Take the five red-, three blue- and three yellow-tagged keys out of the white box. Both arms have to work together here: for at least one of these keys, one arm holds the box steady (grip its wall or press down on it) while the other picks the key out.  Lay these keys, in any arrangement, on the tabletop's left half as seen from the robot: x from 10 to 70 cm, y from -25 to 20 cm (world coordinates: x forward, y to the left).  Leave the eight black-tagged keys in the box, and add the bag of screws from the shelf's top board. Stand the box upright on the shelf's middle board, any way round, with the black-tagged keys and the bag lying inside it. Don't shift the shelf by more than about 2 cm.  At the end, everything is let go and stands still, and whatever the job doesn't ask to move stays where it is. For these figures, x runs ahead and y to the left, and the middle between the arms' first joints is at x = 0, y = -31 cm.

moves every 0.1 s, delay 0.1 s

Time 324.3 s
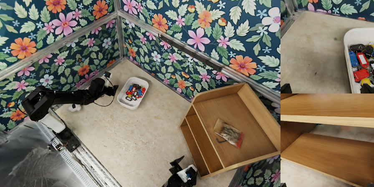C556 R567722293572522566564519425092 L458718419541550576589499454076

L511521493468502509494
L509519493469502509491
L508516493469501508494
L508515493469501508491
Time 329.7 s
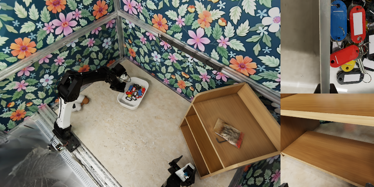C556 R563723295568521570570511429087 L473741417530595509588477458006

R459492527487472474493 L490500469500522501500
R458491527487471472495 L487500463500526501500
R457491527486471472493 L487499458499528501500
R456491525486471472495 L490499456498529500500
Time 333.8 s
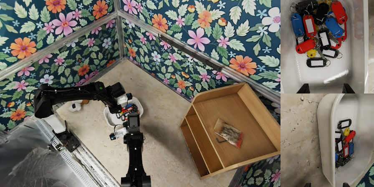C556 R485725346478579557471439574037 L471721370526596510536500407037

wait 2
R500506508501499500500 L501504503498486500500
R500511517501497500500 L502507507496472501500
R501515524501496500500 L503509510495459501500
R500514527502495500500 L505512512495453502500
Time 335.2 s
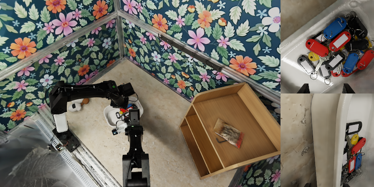C556 R484738358476580554466441573037 L475728379509598517599493490037

R497496503502499501495 L495512512494447505500
R497497502502499501495 L494513510494447506500
R497498501501499501495 L492510505495462506500
R498498501501499501495 L491507500497476506500
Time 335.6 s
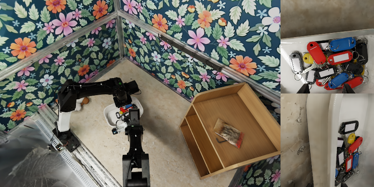C556 R484737359476580555466439572032 L477730384501599514592493539037

R498499500500499501495 L491505496497488506500
R499500500500500501495 L492504496498494505500
R499500500500500500495 L494504497498497505500
R500500500500500500495 L494504497498498505500
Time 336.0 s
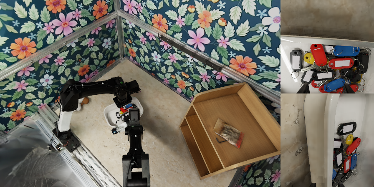C556 R483737359474579556466439571025 L476731384498599513585495552037

R500500500500500500495 L495504497498499504500
R500500500500500500495 L496504498499500503500
R500500500500500500495 L498502498
R500500500500500500495
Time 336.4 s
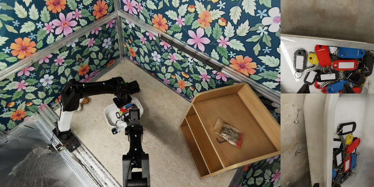C556 R483737359474579556466439571019 L474732384495599512584498554037

R500500500500500500495
R500500500500500500495
R500500500500500500495
R500500500500500500495
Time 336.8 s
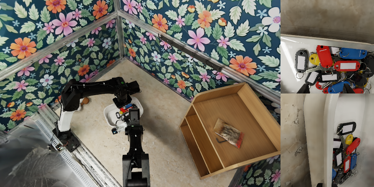C556 R483737359474579556466439571011 L474732384494599511584499554037

R500500500500500500495
R500500500500500500495
R500500500500500500495
R500500500500500500495
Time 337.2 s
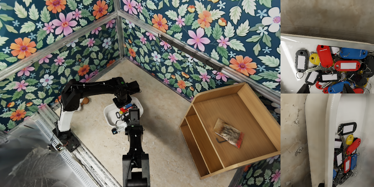C556 R483737359474579556466439571009 L474732384494599511584499554037

R500500500500500500508
hold
hold
L499514501
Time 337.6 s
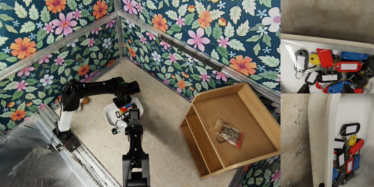C556 R483737359474579555466439571008 L474732384494599511584499554037

L497525502
L496530501
L497530501
L500526504
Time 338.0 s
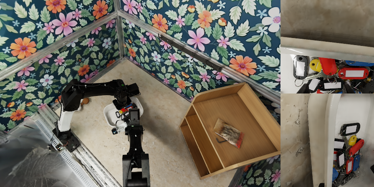C556 R483737359474579555466439571008 L473738383493599511584500554037

L500524505
L499522505
L498519505
L498516504
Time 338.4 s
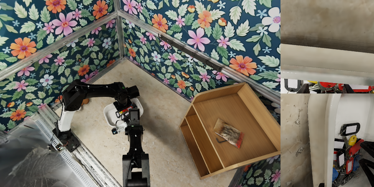C556 R483737359474579555466439571008 L474743384494599512585499553037

L497512503
L496512502
L495513502
L494515502
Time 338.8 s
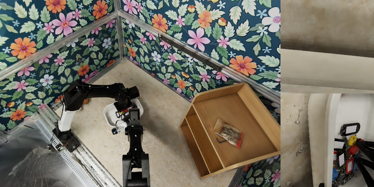C556 R483737359474579555466439571008 L474746385495599512585498553037

L495514502
L495511501
L495511501
L494510501
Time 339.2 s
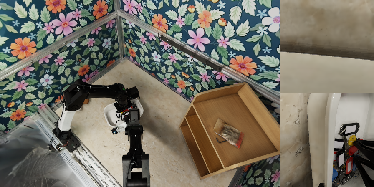C556 R483737359474579556466439571008 L474747385495599512585497553037

L494510501
L494510501
L494510501
L494509500
L495507500
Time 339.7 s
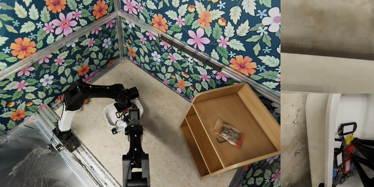C556 R483737359474579556466438571009 L474748385496599513585497553037

R501501499 L495506499
L495506499
L495506499
L495506499
L495505499
L495506499
L495506499
L495506499
L495506499
L495503499
L495501499
L495501499499499502477
L495501499499499502477
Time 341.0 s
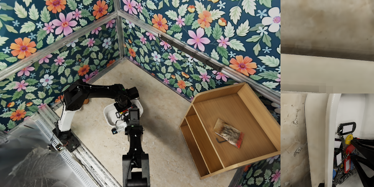C556 R483737359474579556466438571009 L474748385496599513585497553032

L495501498499500503487
L495501498499500503492
L495500498499500503492
L495500498499500503492
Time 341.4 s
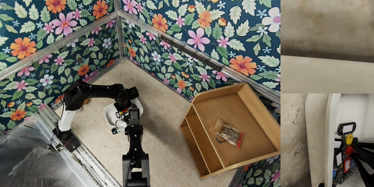C556 R483737359474579556466438571009 L474748386496599513585497553022

L495500498
L495500498
L496485497
L497469496
L504448494501502500490
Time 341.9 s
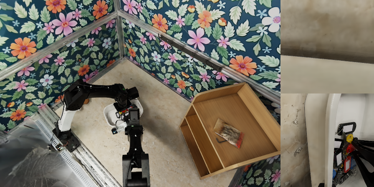C556 R483737359474579556466438571009 L472748385492599511585501553022

L514431494504504498490
L531423486510515499490
L544422476515525502490
L533445477512522502490
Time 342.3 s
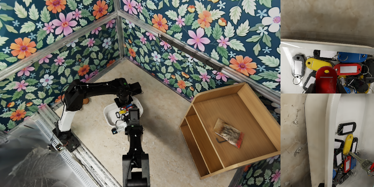C556 R483737359474579556466439571009 L477731384491598516588500548022

L513475486507513504490
L493494497503504505490
L495495506502500502490
L502493504502501498490
